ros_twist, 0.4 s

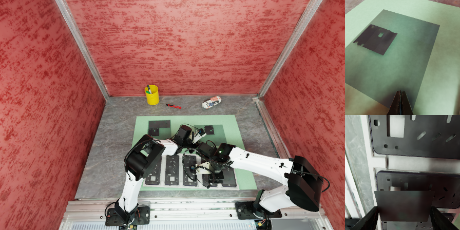R 158 -104 66, 1 1 -100, 100 -1 1, 67. L 360 -74 19, 32 -72 -62, -92 -40 -1, 3. Camera -86 87 883, 61 -1 -79, -4 -100 -2

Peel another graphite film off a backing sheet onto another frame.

right_twist: {linear: {x: 0.001, y: 0.000, z: -0.052}, angular: {x: 0.01, y: 0.00, z: 0.00}}
right_gripper: {position: 0.064}
left_twist: {linear: {x: 0.000, y: 0.000, z: 0.000}, angular: {x: -0.01, y: 0.00, z: 0.00}}
left_gripper: {position: 0.003}
